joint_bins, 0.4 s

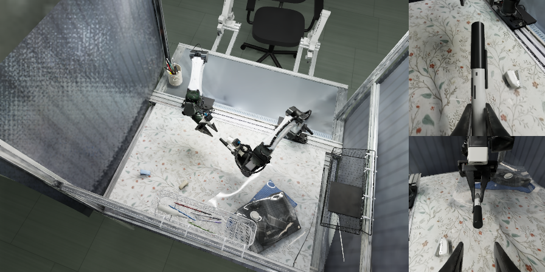R joints 9 53 26 -4 -53 -26, 228 -128 180, 36 88 -31, 92 -38 0, 38. L joints -27 112 87 -58 52 81, 283 11 136, -30 -74 -61, -93 38 1, 14. Camera 866 33 1448, -43 -14 -89, -32 95 0

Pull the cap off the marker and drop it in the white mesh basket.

135 132 127 137 135 134 104 128 128 128 127 129 129 0
